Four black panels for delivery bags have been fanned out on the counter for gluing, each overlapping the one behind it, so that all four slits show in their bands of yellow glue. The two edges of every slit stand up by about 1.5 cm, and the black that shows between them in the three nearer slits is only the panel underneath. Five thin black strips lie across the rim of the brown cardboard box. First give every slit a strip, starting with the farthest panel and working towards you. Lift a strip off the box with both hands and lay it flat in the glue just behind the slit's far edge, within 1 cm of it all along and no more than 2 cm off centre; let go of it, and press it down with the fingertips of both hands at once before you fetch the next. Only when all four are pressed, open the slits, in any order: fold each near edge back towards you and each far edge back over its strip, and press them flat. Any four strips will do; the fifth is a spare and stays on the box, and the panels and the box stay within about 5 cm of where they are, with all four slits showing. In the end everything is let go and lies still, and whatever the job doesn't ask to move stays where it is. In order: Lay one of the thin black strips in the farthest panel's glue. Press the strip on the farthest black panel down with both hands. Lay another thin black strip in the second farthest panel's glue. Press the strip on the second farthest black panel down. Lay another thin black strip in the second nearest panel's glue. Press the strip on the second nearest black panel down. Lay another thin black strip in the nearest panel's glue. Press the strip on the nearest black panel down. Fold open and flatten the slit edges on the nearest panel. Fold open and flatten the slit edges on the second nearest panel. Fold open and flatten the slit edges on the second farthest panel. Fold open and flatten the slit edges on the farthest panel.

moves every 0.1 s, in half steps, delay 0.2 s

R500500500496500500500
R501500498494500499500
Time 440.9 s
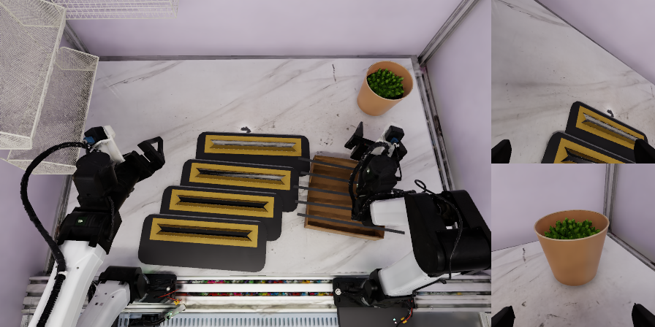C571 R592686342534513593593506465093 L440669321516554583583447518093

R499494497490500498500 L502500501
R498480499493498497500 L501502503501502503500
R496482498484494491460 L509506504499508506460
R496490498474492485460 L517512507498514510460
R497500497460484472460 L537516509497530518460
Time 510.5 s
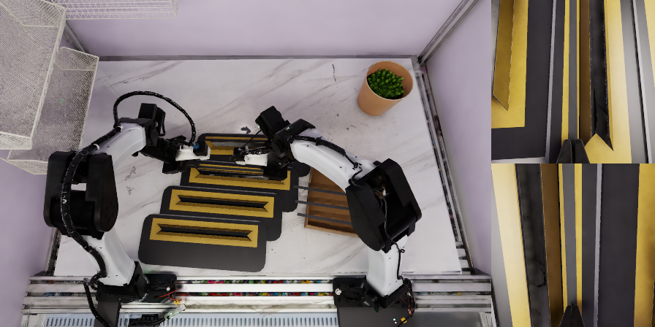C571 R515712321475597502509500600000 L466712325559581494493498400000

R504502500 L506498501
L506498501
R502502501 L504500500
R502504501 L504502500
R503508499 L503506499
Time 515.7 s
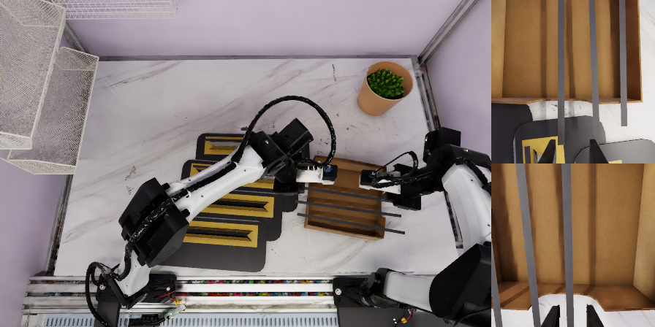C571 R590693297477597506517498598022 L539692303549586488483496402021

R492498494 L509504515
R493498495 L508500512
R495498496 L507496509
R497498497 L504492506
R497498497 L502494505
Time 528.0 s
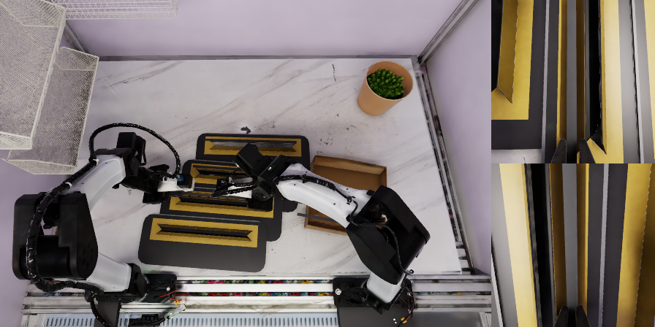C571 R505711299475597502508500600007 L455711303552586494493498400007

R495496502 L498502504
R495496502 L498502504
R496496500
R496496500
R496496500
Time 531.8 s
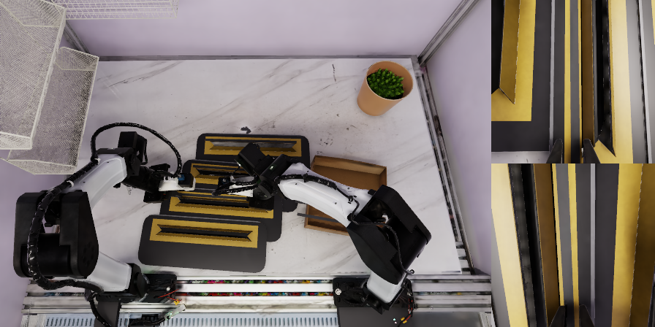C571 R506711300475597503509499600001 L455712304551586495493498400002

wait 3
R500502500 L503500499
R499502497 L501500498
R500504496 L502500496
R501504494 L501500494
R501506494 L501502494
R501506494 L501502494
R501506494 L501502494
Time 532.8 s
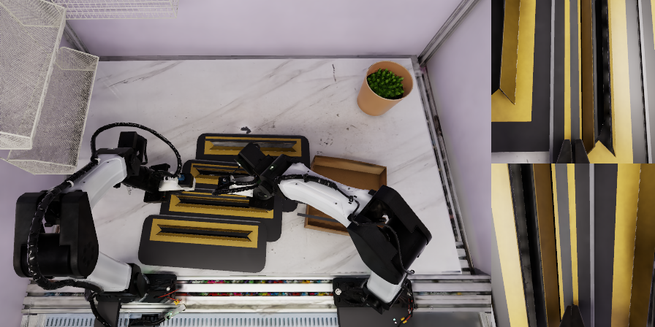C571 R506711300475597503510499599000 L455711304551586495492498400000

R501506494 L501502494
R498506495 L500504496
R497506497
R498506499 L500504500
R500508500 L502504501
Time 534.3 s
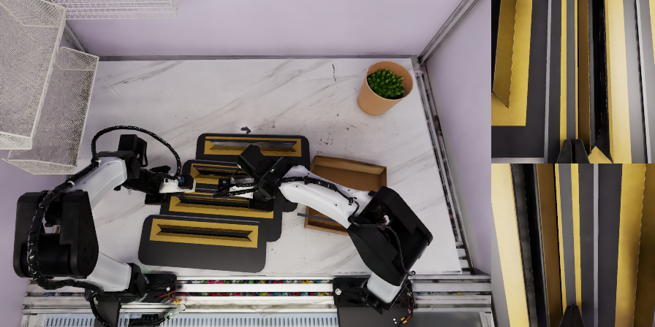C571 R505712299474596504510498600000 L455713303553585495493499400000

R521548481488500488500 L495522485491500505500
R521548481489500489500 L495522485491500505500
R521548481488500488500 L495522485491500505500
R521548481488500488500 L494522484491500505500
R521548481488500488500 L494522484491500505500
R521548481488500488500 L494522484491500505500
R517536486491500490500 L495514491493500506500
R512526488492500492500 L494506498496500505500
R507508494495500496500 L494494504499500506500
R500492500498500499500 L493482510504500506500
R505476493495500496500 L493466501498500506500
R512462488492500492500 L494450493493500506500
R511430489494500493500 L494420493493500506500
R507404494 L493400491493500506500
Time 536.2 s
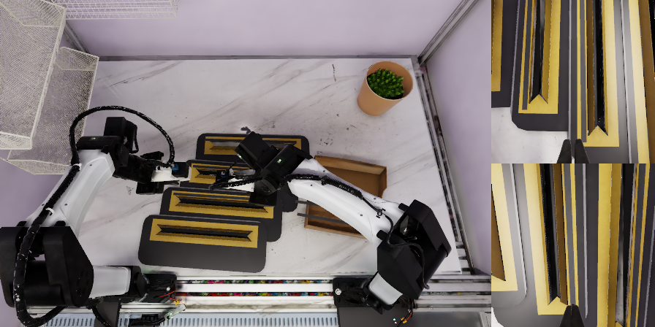C571 R506693299472596506510497599000 L457691307553585501493505400000

R646498464492492494500 L627486504496488509500
R656504460492490494500 L643488506501488509500
R654504459491488496500 L652486510501486509500
R650502459492486499522 L655492514501484509522
R648502459491484501522 L657500515500484511522
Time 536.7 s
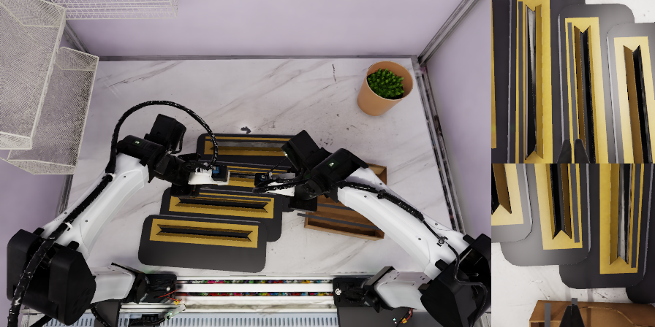C571 R534688294475597506512497599000 L484687301550586494487501401000

R646502458491482501515 L656502512500484511516
R644502459491480501500 L656500512500486511500
R641506464493482501500 L655500509503488508500
R639508470495484502500 L654504507504490506500
R617516476497488503500 L631514504505490504500
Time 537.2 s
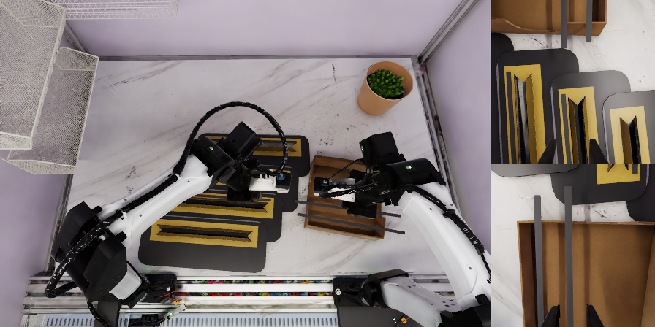C571 R567687292477597508516496599022 L517687297545589490484497401021

R596522480496490505500 L611522506506492502500
R554530480493490506500 L565530510505490504500
R524534480491490507500 L540530517506490502500
R502530481490490509500 L522522520506490502500
R495522485492492508500 L517516522508492501500
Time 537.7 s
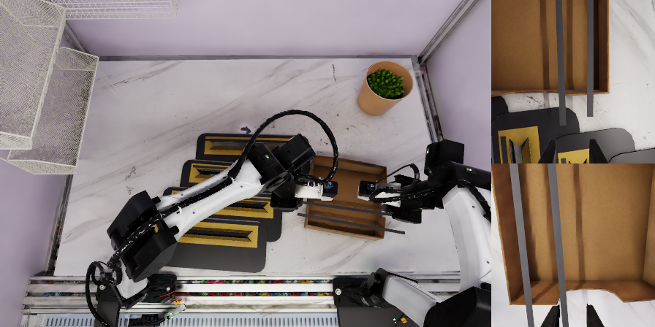C571 R587690290478597510519494598022 L536691294543589488482495402021

R494516489492494508500 L515512521508492501500
R493512491492496508500 L514510519508494501500
R495508491492498508500 L514512519506494501500
R495508491492498508500 L514510517506494501500
R493508491492498508500 L514510517506494501500
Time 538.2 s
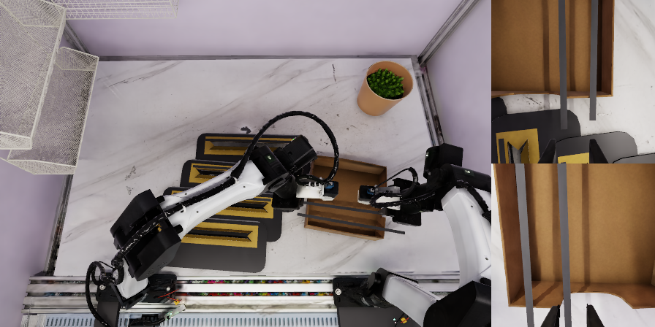C571 R588692289478597509516495599022 L536692294543590488483495402021

R493506491492498508500 L514510517506494501500
R492504492495498507500 L513508516506494501500
R494502493 L510500513506496501500
R496500494 L507494509
R498500495 L505494504
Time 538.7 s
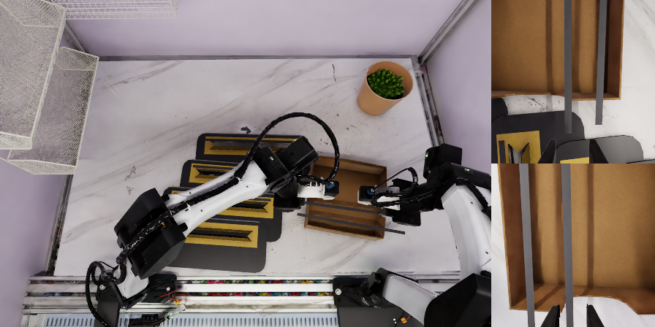C571 R587693288475597506515498599022 L537694295542590491486497401021

hold
hold
hold
hold
R504502502501500498500 L502500501
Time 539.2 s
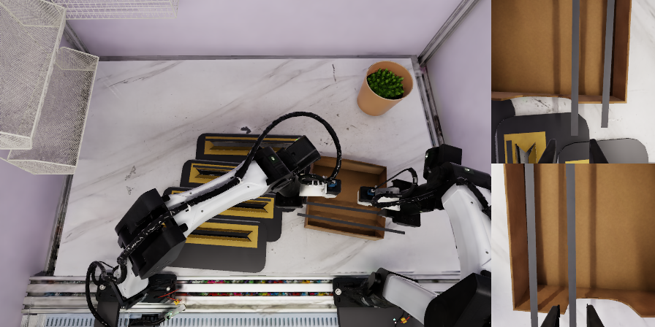C571 R587693288474596505515499599022 L538693296543590493486499401021

R507506505503498497500 L508502501501500498500
R515516506 L513512501
R522524509506500496500 L518522499502502496500
R521534511506502496500 L514538497
R517540512506500496500 L506548496
R511538509503500497500 L496552494497500503500
R508532508 L491554492496500505500
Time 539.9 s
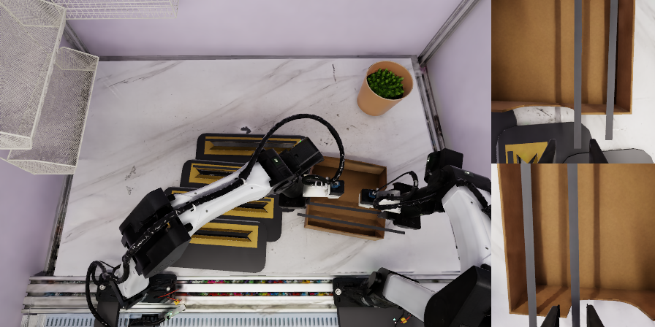C571 R589698286474596505516500599022 L541696296545589494485501401021

R507520509 L490540493496500505500
R505512509503498497500 L489530491
R506504511 L492520494
R507502509 L492518494
R507500509 L490518493
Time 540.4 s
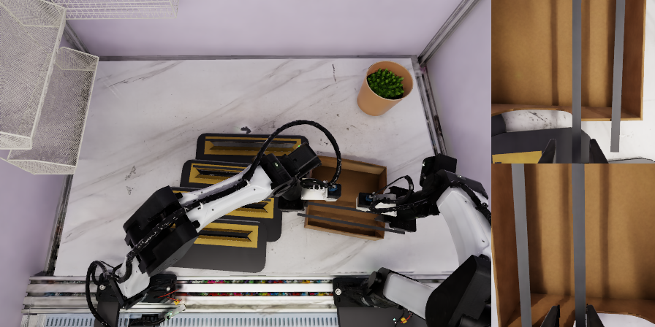C571 R589702286473596503516501599022 L541701296544589493486500401021

R507500509504500495500 L490518493
R507500509504500495495 L490520493496500505495
R505500509503500497495 L490516493497500503495
R504500506503500497494 L493512495497500503494
R503498503502500496494 L495506496497500501494
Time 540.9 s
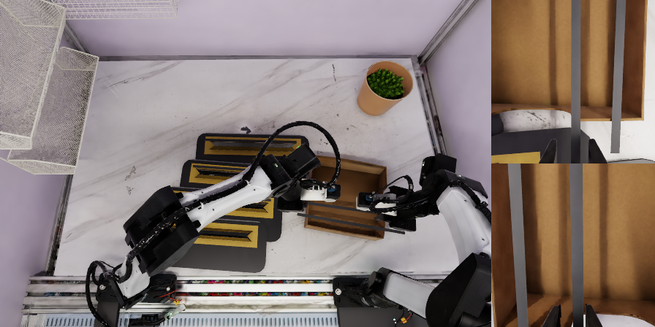C571 R589702286473596504516500599018 L540702296543590493486499401018

R504498502501500498494 L500498500500500500494
R502498501501500498495 L500498500500500500495
R502498501501502498495 L500498500500500500495
R502498501501500498495 L500498500500500500495
R502498501500500500495 L500498500500500500495
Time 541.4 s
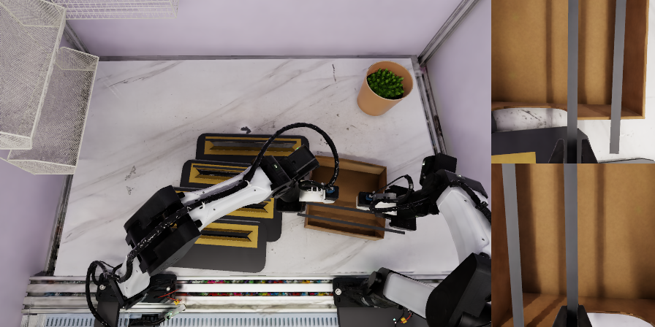C571 R589703287474596505516499599007 L539703295542590492486498401007

R502498501500500500495 L500498500500500500495
R500498500500500500495 L500498500500500500495
R500498500500500500507 L500498500500500500507
hold
hold
hold
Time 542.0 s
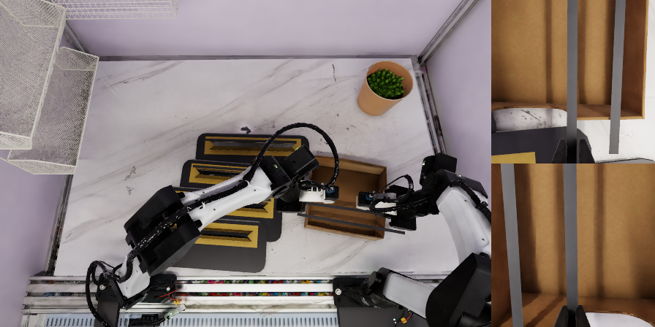C571 R589703287474596505516499599007 L539703295542590492485498401006

hold
R498494495498500499500 L496496498
R498490490496500500500 L495492496497500503500
R496476490 L493480495
R496466490495502502500 L491468496
R494458493 L491458501
R491456496498504504500 L491450501502498501500
R478462500500506504500 L477452499
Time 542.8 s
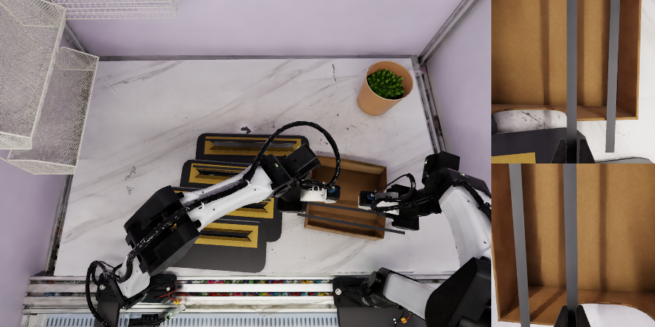C571 R590700287476597504516500599007 L540701295543590491485497401007

R468470499502508505500 L465458496504500500500
R445482501502510505500 L441468490
R431490503504514506500 L422478484
R411496505504516506500 L401486482
R397502506504518506500 L389490479502504501500
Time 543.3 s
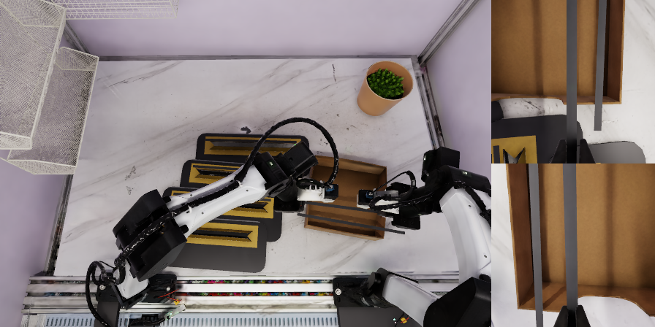C571 R584693286477597504515499599007 L534696293544590492486497401007

R387504511504518506500 L377490478501504503500
R382504511506518507500 L373492476
R381504510504518506500 L373492472499506502500
R381504510504518506500 L372494469499508502500
R379504509504516506500 L373494467497508501500
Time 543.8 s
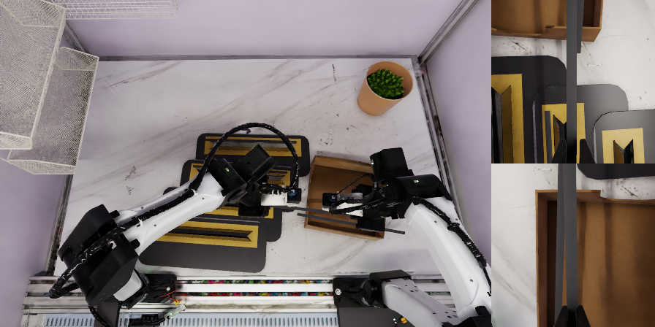C571 R561693284476597504512499599007 L511695290543590493489498401007

R379502509504514506500 L373494466497508501500
R378500511504514506500 L374492464496510500500
R376500510503512503500 L375492462496512500500
R378502507503512503500 L376492458496512498500
R378502505502510501500 L378494455494514498500
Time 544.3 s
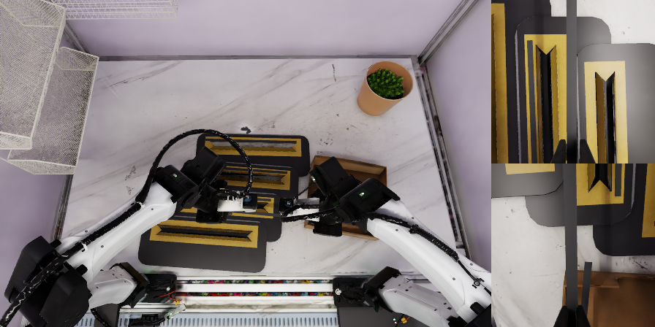C571 R537693281475597504511499599007 L486694287541591493490497401007

R380504501502508501500 L383494454497514497500
R381506499502508501500 L384494455497516497500
R382510497502506501500 L389496459500516496500
R384512496501506503500 L392496467502516496500
R393520496 L402506476504512495500
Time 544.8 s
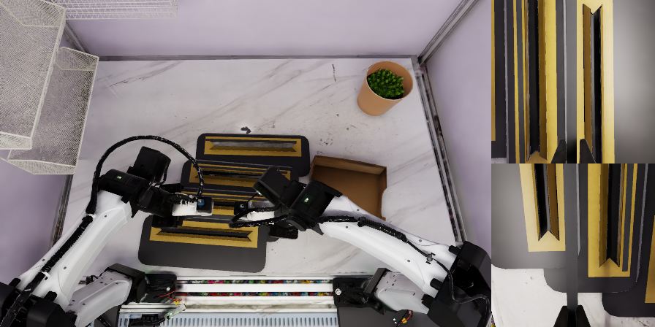C571 R512692280474597504509498600007 L461693284541591494492497400007

R403526493501504503500 L412516482506508496500
R423538491499502502500 L433528484506506496500
R440544492 L446538490505504498500
R462548492 L466542492503504497500
R475550493497502501500 L478542495503502499500
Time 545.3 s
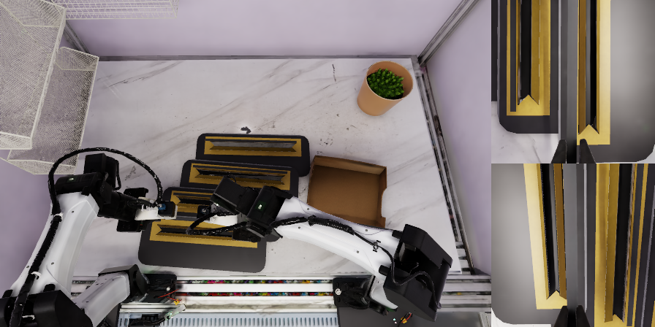C571 R494696279474596505508497600007 L444697283543590497494499400007

R487542495498502499500 L490534493501502498500
R493540495 L494528493
R495532496498502499500 L496518494500502500500
R496526498 L496512494
R496522498 L496508494
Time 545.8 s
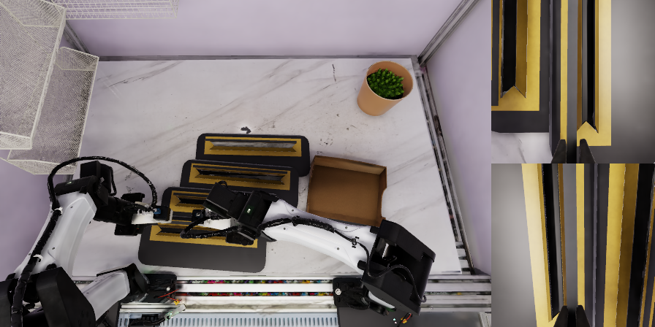C571 R492702278475597504508498600007 L442703282544590496494499400007

R496520498 L496506494
R496520498 L494506493
R496520498 L495506491
R497518497 L497504492
R500514496 L499502491
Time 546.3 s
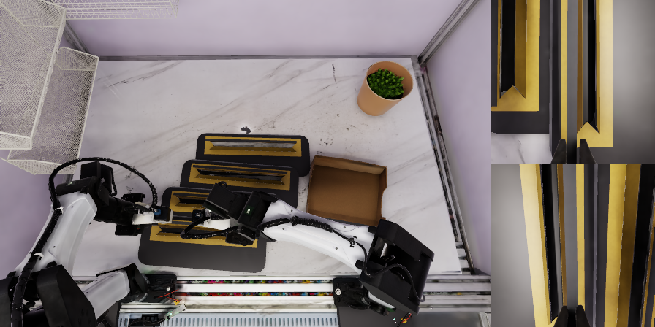C571 R492703278474597505508497600007 L441704282544590497493500400007

R502510496 L501498494
R503506497 L503498493
R503506497 L503498493
R505504498 L505496493
R504504500 L504496495
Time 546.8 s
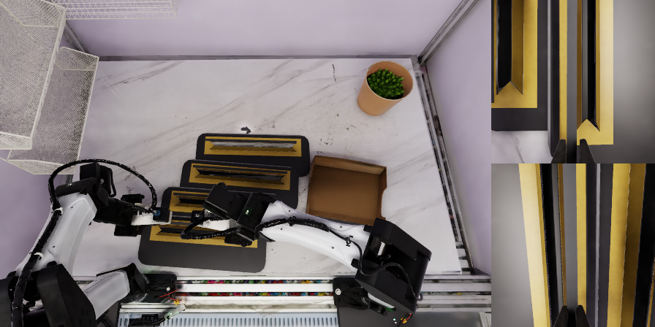C571 R491704278474596504508498600007 L441704282543590496493499400007

R504502500 L504496495
R504502500 L504496495
R504502500 L504496495
R504502500 L504496495
R504502502 L503496497
L503496497
L503496497
L503498497
L503498499
L503498499
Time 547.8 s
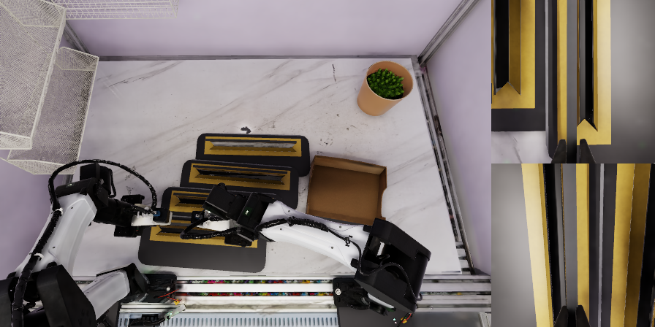C571 R491704277474596503508499600007 L441704281543590496493499400007

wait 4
R499498502 L502498505
R498498506 L502498510
R496500514 L501502518503498499500
R491500520501498503500 L501504524
R488506523 L501512529504498500500
R486506527504500506500 L500520530508498501500
R489512521504500506500 L497528527508498501500
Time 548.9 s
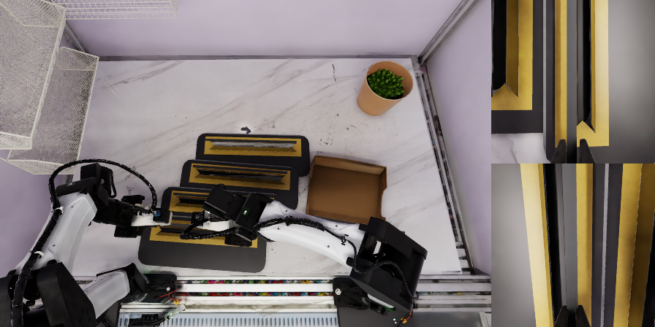C571 R492706277476597502508500600007 L441705281544590494493497400007

R491520516504500506500 L498536519506498501500
R495520511 L502538512
R496516509502498505500 L501532507502498501500
R493506510 L501522509
R493500510 L499518508
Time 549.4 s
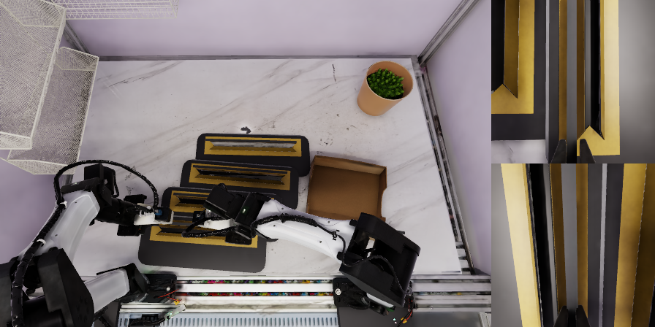C571 R492711278476597502508500600007 L441709282545589495493498400007

R493498510 L499514508
R494498508 L499514508
R493496510 L499512508
R493496510 L499512508
R494494508 L497510507
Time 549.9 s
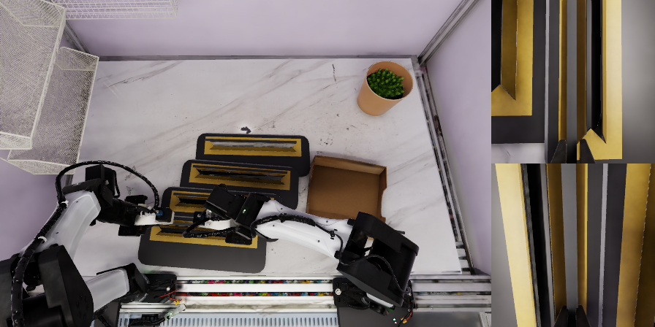C571 R492712278476597502508500600007 L441710282545589495493498400007

R493494506 L498508506
R491492505 L496506505
R492492503 L496504505
R490490502 L494504504
R491492501 L495504502
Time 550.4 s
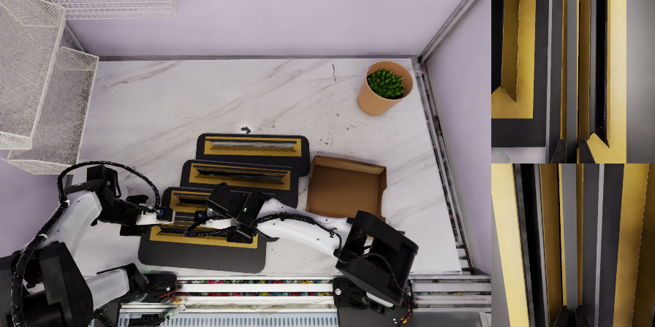C571 R492712279476597503507499600007 L442711283546589496494499400007

R491492501 L495504502
R491492501 L493504501
R491492501 L494504499
R491492501 L494502499
R491492501 L494502499
R491492501 L496502500
R493492501 L496502500
R493492501 L496502500
R494492499 L496502498
R494494499
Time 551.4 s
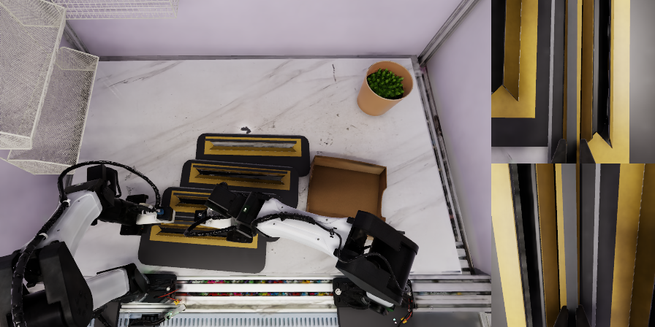C571 R492712280476597503508499600007 L441711283545589496495499400007

R496494500
R496494500
R496494500
R496494500
R496494500
R496494500500502500514 L500498500500502500514
R497494501500502500505 L500498500500502500505
L504496502
R514508493499498493495 L507494503502500494495
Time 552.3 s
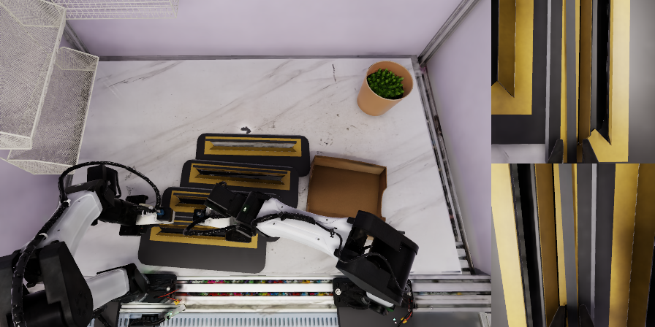C571 R490711280473596504509498600014 L440712283543590496494498400013

R517512492497496492500 L507494503
R517512492497496492500 L507494503
R516512494499498493500 L507494503
R512512492499498493500 L507496503
R510510496 L506496502
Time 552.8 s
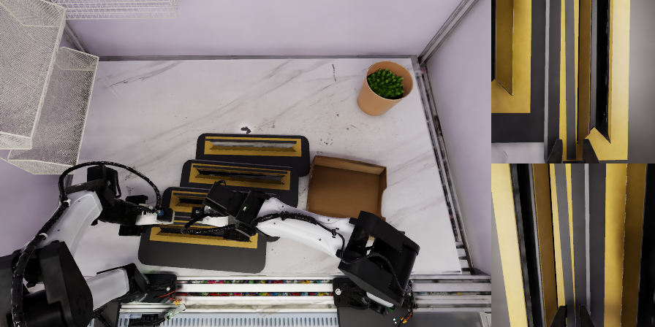C571 R490710280473596504510498600011 L440712283542590496494498400011

R510510498 L504496502
R507508499
R504508500
R504508500
R504506502
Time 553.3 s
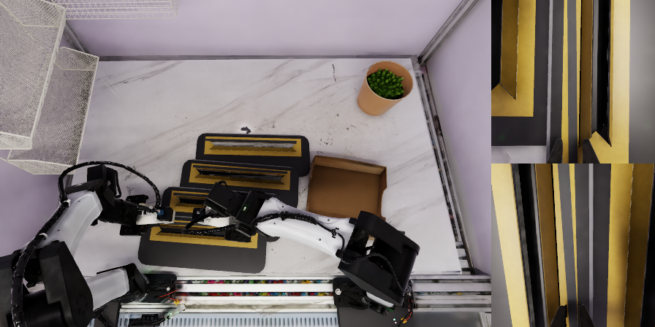C571 R491710280474597503509499600011 L441711283544590496494499400011

R502506501
R499504502
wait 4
R497504501
R495504502501500503500
R497506503
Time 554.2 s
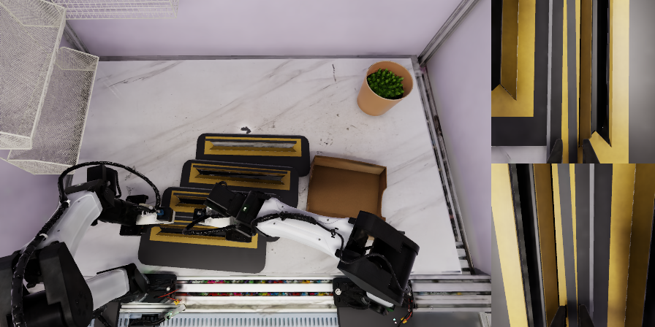C571 R492711280476597503509499600011 L441711283544589496494499400011

R497508501
R500510500
R501508498500498500500
R498504499
R498504499
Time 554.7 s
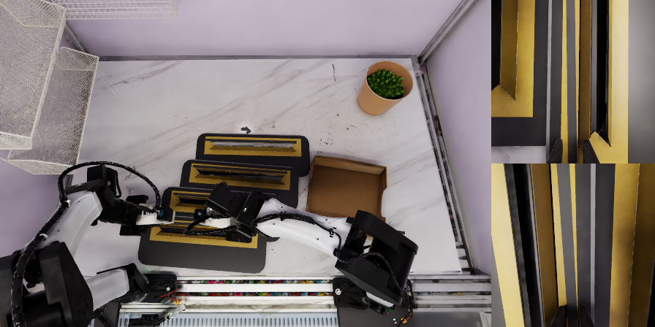C571 R491712280475597504509498600011 L441711283545589496494499400011

R500504500498500499495
R500504500500500500495
R500504500498500499495
R499504497498500499495
R501504498498500499495
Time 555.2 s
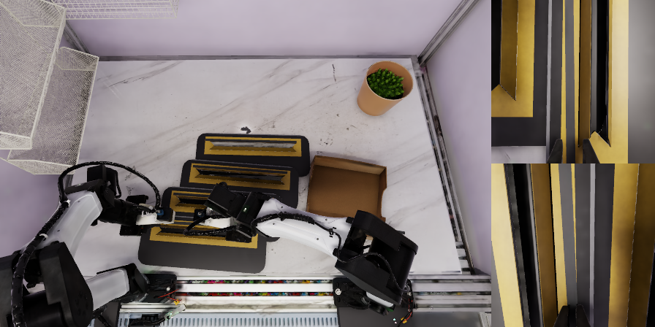C571 R491712280475597504509498600007 L441711283545589496494499400011

R499504497498500499507
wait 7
R501500498
R503498497
R501496498
R501494498
R499494497
R500496496
R501496494
R501496494
R502496496
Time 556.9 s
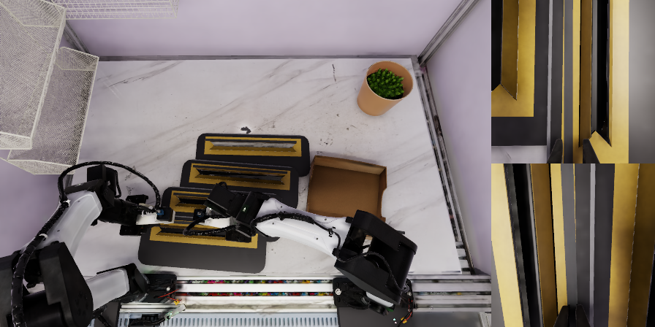C571 R491712280475597504509498600007 L441711283544590496494499400011

R502496496
R502496496
R502496496
R502496496
R502496496
R502496496
R502496496
R500496496
R499496497
R499496497
R499496497
R499496497
R499496497
R499496497
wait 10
R498498504
R498498504
R498498504
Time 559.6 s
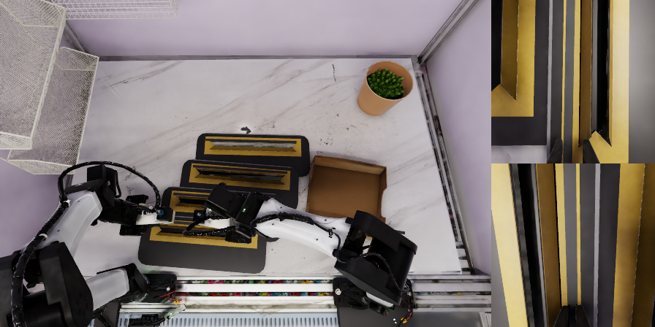C571 R491712279475597503509499600007 L441711283544590496494499400011

R498498504502500501514
R501498503502500501505
R498498504
R498498504502500501495
R498500504
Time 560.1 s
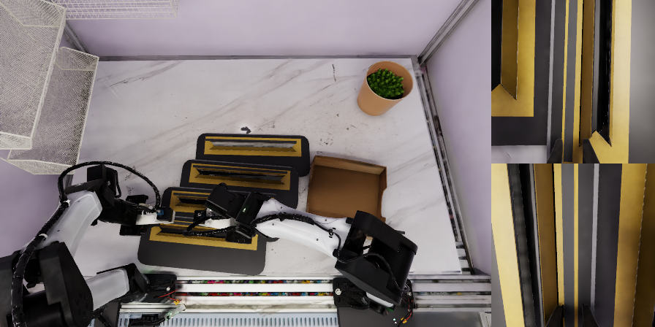C571 R492712279476597503509500600012 L441711283544590496494499400011

R498500504
R498500504
R498496504
R501494503
R499492502
R498490504
R498494504
R498496504
R497494503
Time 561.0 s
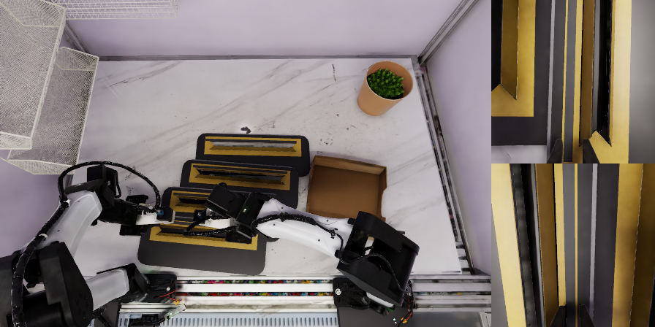C571 R492712279475597503509499600011 L441711283544590496494499400011

R497494503
R496494505
R496494505
R496496505
hold
hold
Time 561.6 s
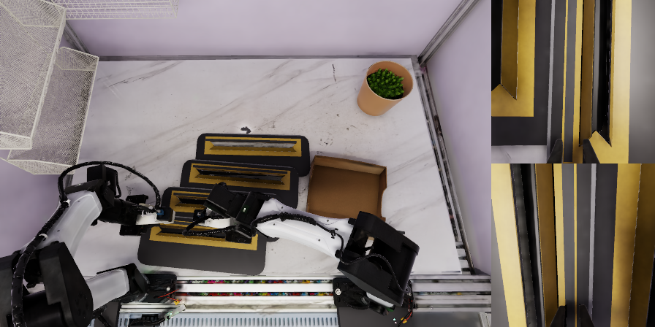C571 R491711279475597503509499600011 L441711283544590496494499400011

hold
R500500500500500500489 L500500500500500500489
R500500500500500500489 L500500500500500500489
hold
hold
hold
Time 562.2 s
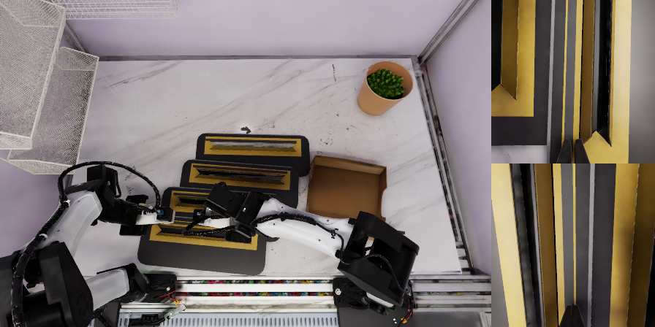C571 R491711279475597503509499600000 L441711283544590496494499400000

hold
R503502499 L503502503
R505504498501500503500 L506502507500498500500
R509506495 L508502506
R512508492 L511502505500500500500
R512508492 L508502506
R509510495 L506502507
R506510496 L503504508
R506510496 L501504507
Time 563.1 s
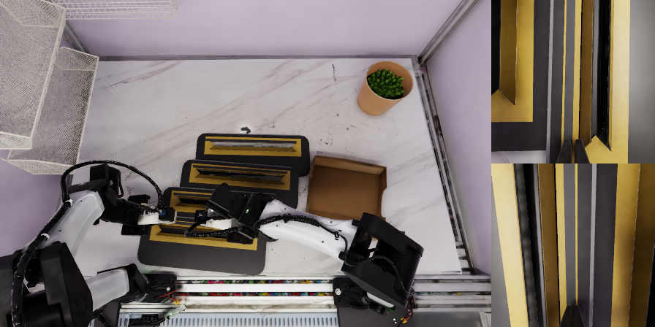C571 R492711279474597504509498600000 L442711283544590495493498400000

R506510496 L501504507
R506510496 L501504507
R503510497 L502506505
R501508498 L503508503
R501510498499500497500 L503510499
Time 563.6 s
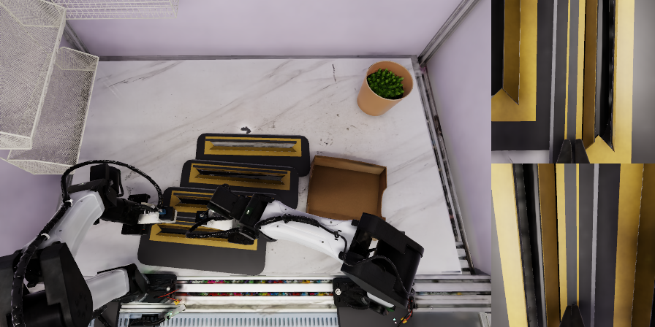C571 R493712279475597504509499600000 L442711284544590496494499400000

R503512497 L502510494
R509524493496500494500 L504514484494500498500
R517534490495500491500 L506518476490500498500
R520542489494500489500 L508520471488500497500
R523548486493500486500 L509518469488500497500
